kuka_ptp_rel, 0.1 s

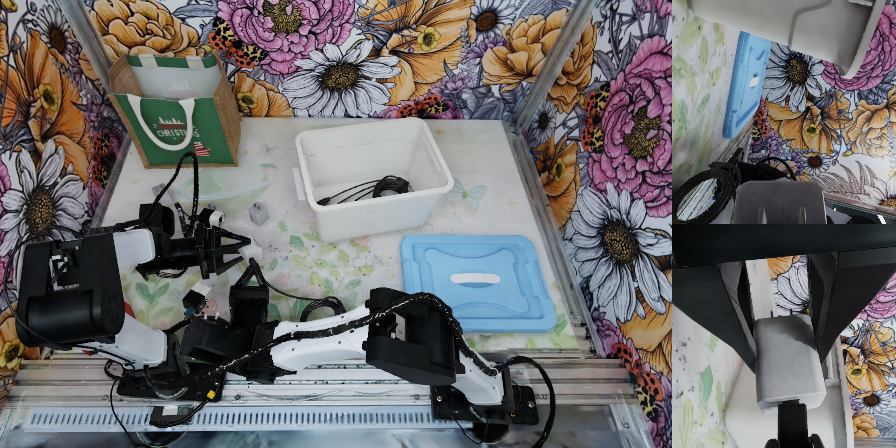R joints 86 126 84 -2 78 -39, 185 160 136, 99 9 -13, 14 -12 98, 12. L joints 14 85 31 -25 83 -24, 240 189 129, 25 -96 -11, 23 -6 97, 34. Camera -162 -7 844, 55 2 -83, 6 -100 2

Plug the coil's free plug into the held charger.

R: PTP_REL {A1 0.39, A2 -0.07, A3 -0.45, A4 1.06, A5 -0.23, A6 -0.60}
R: GRIP(0.0)
L: PTP_REL {A1 0.99, A2 -1.21, A3 -0.74, A4 -1.75, A5 -0.24, A6 1.33}
L: GRIP(0.0)
